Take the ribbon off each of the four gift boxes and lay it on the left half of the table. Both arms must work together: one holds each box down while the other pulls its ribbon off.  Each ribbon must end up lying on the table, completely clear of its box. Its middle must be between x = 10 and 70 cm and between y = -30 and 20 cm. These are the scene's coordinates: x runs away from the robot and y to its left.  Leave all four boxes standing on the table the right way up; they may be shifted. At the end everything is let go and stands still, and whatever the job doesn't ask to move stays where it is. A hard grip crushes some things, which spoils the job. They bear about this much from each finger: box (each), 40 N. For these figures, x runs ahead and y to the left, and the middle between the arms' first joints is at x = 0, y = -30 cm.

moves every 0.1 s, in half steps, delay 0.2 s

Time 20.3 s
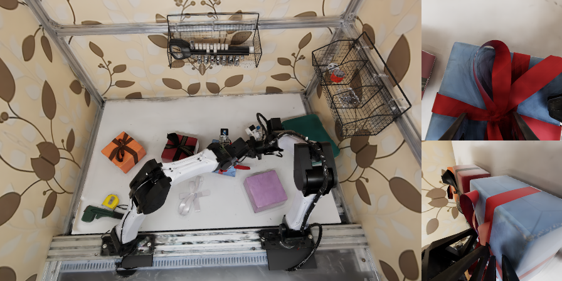C560 R522718359412548504548588494007 L508718357499584555600503499045

R502516504 L503528486488502501475
R502516502 L499532484486502501485
R502516502 L499532484486502501485
R502514502 L499532484486502501485
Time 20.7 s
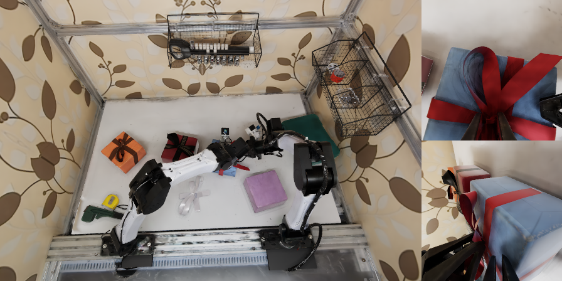C560 R522718360412548504547588494007 L510717358500582557600501498016

R502512502 L499512484486502501490
R504512502 L499490484486502501490
R504512500500502494500 L501454488488502501490
R504512500500502494500 L502420490490500502490
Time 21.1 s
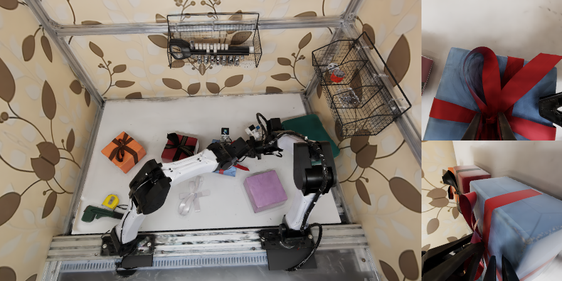C560 R522718360412547504547588494007 L509717358500583556600501498016

R504510502500502494500 L504394492494500500490
R504510500498502492500 L502386494
R504510500498502492500 L494414490494500504490
R504510500500502494500 L491440488494500506490
